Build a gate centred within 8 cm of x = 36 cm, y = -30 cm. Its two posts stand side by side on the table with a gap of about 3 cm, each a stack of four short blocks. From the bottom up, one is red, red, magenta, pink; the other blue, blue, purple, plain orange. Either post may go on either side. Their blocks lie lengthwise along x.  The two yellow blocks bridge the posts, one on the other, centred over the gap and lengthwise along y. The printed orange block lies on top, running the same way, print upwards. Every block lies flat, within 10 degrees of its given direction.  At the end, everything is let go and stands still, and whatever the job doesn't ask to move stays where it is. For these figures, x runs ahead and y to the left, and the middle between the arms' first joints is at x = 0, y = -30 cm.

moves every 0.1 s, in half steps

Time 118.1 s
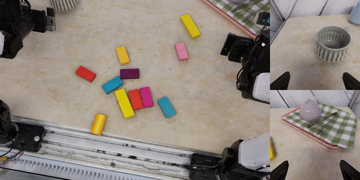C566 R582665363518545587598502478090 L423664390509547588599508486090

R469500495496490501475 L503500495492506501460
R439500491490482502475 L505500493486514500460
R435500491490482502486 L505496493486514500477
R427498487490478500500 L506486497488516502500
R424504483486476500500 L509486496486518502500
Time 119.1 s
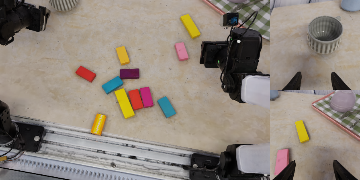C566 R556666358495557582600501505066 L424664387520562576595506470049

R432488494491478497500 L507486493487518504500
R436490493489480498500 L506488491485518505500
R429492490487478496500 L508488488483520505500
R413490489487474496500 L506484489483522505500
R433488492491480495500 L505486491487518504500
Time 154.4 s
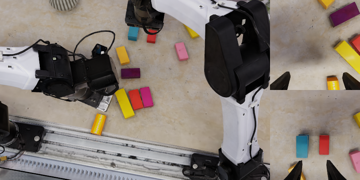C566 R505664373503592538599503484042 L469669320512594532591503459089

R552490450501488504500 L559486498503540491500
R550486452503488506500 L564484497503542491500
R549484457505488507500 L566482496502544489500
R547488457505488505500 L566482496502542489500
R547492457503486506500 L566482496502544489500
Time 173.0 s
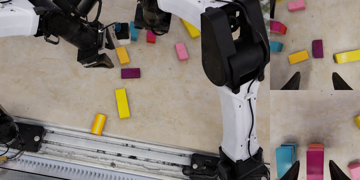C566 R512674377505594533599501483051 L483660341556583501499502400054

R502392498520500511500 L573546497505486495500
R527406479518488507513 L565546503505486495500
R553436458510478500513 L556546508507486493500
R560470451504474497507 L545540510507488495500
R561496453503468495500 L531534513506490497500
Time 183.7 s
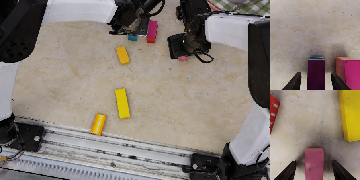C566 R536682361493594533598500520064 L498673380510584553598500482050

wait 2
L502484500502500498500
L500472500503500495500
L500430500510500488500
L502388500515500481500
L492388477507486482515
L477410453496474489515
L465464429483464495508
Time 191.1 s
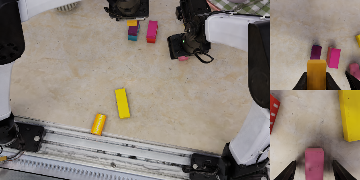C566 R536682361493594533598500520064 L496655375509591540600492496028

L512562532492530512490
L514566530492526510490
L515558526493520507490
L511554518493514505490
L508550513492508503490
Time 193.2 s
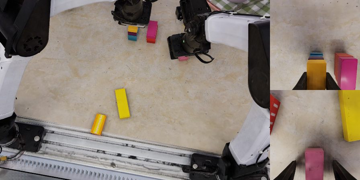C566 R536682361493594533598500520064 L498670380506594533598500482028

hold
hold
L500498498500500500526
L500500498500500500526
L500500498500500500518
hold
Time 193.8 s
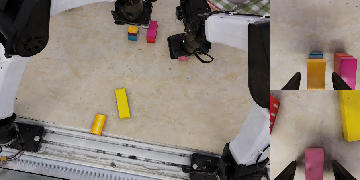C566 R536682361493594533598500520064 L498670380506594533598500482052

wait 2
L500486498502500498500
L500470500503500495500
L500442500508500490500
L500412500512500486500
L500392500515500483500
L496406476512516486514
L490434453507534493514
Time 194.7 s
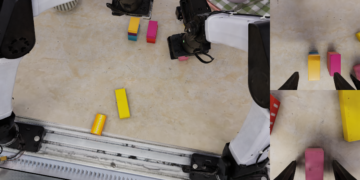C566 R536682361493594533598500520064 L498658379513592538598494479062

L485474429502548500507
L488492423502556502500
L498500421504560499500
L504500422506562497500
L505498426505562495500
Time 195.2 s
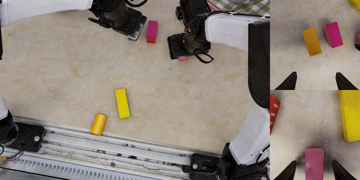C566 R536682361493594533598500520064 L493661364521593530586497450066

L505498426507562495500
R500500500500500500460 L505500426506562497500
R500498500500500500460 L503502424506564497500
R500500500500500500470 L503502424506564497500
R500500500500500500489 L498504421506562497500
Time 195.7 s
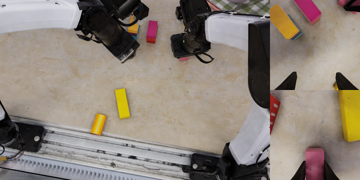C566 R536682361493594533598500520027 L491664349528594521563499422066

R500484500504500501489 L500504421504562497500
R500466500511500502490 L500504421504562497500
R500438500517500505490 L498504423504560497500
R500420498523500506490 L496504423504558497500
R501438496517500505490 L500498441501546496500
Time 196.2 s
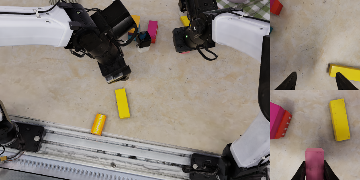C566 R535671362491590543598501520027 L489668335531594510532500405066

R483452505507510503490 L501494447501542496500
R466464514494522501490 L499496449501538496500
R459466522490526500490 L495498450500536498500
R449474533490530500490 L496496456499530496500
R451494531486536499490 L498492466499524496500
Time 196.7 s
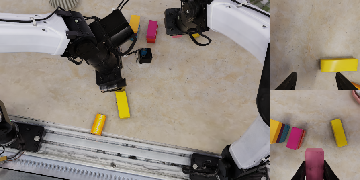C566 R527659368491588546599504511027 L489669328532595505512501401066

R449506532481540497490 L496494466500520498500
R467514518485532497490 L497492472499514496500
R467520520487534496490 L495494474498512498500
R469528522487534496490 L494494477498512498500
R457530534487534496490 L496494476498512498500
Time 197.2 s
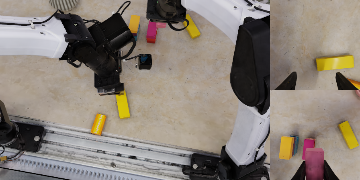C566 R516658375497591542600506493027 L489669325533595503505502400066

R467530520489526496490 L494494477498510498500
R489542504489520494490 L494494479496508499500
R506552497488514492490 L493494483496506499500
R508558499490510490490 L495494483496504499500
R505554503492508491490 L495494485
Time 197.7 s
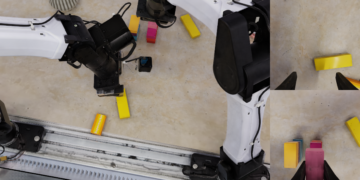C566 R512662377500593537599506485027 L488669324532595502502501400066

R503546504494506491490 L495492485
R503540504494504491490 L496494487
R503536504497502492490 L496496491
R503538504495502493490 L497500494
R502538502494502491490
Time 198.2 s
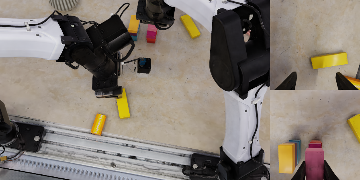C566 R512666377502594535599504483027 L488668322533594500501500400066

R502540502494502491490
R502536502497502492490
R502528502497502492490
R502524502499502492490
R502522502499502492490
R502524502499502492490
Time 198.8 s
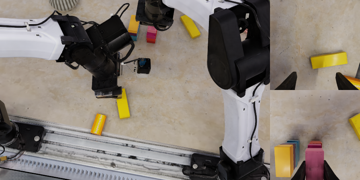C566 R512668377503594534599503483027 L488668322533594500501500400066

R502524502499502494490
R502520502
R501510504
R501504504
hold
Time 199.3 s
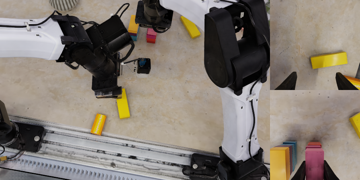C566 R513671377506594533598500482027 L488668322533594500501500400066

hold
hold
hold
hold
R500502498498500500525 L502500498502516498500
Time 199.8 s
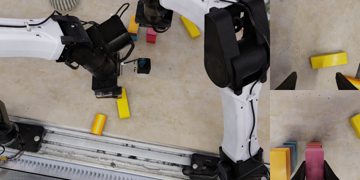C566 R513670377505594534598501482030 L488668322533594500501500400066

R500500498498500500526 L503500491502534498500
R500488498500500502518 L502500487502548498500
R500472498505500503500 L503502485502554498500
R500442498509500506500 L504502487502552498500
R500414500516500509500 L505502491500548498500
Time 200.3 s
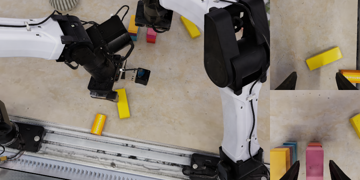C566 R513671377506594534598501482051 L488668319534594494476502403066

R500390500520500511500 L505504495500542498500
R528394507523486506514 L505506493500546500500
R557414512522474500514 L504506489500550500500
R552448507516476497508 L503506493498538500500
R565480513513470496500 L501506494498538500500
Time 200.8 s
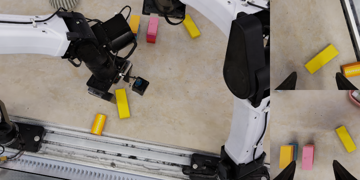C566 R519657380502589545599504489065 L489668317532594486449505414066

R564496517516462497500 L501508492498540500500
R551496513514462500500 L501508494498536500500
R553492521520460500500 L501508492498538500500
R552488531525456502500 L501508492498542500500
R541488523523458502500 L501508494498536500500
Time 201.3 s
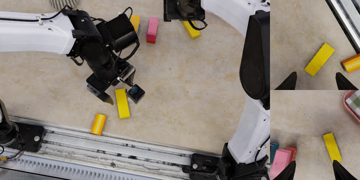C566 R533663382497588547600500506065 L489668316529594481430507429066

R543496527525456502500 L501510492498540500500
R543502527525452504500 L500512490498542502500
R534500522523456504500 L500510490498536502500
R526514522523458504500 L500512490498540502500
R516530522523460504500 L498512488498544502500
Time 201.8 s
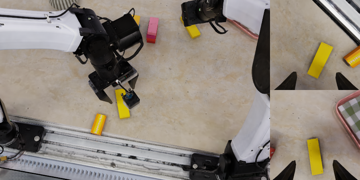C566 R545668385489584553597498524065 L489669315526594478416510447066

R506536513517464505500 L498512488496538503500
R495548507507472505500 L498514486498542502500
R489548504501480504500 L495516485498546502500
R488532502499486504500 L498514486496538503500
R490526500499490504500 L496524489495536507500
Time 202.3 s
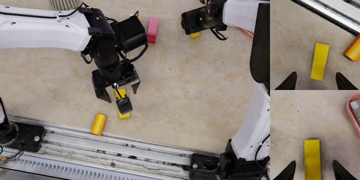C566 R546677387483583553594497535065 L489670315521595475406512467066

R490520500499492506500 L494534489495534509500
R492516501499492506500 L494542491492526512500
R492516501499492506500 L492542491490518514500
R492512501499494506500 L493536493490508514500
R492506503501494506500 L493528495492504512500
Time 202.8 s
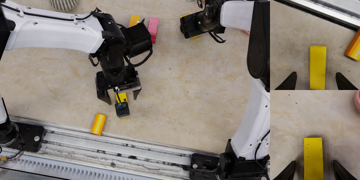C566 R545682386483585549594498535065 L489676314513595472402508481066

R493498505503494506500 L493520495492502510500
R493496505503494506500 L495520495492502510500
R493496505503494506500 L495522495492500512500
R493496505503494506500 L495526495492500512500
R493496505503494506500 L493526493492500512500
